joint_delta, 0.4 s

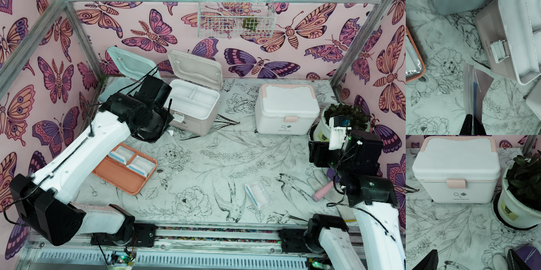R joints -6 34 38 -38 -5 -3, 242 -312 211, 82 0 -57, 1 -100 0, 70. L joints -28 74 74 -63 -10 -74, 280 187 228, 47 -7 -88, 64 -65 40, 1. Camera -161 37 842, 56 3 -83, 4 -100 -1

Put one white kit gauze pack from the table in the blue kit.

R500500500500500500501 L735480566496617642499
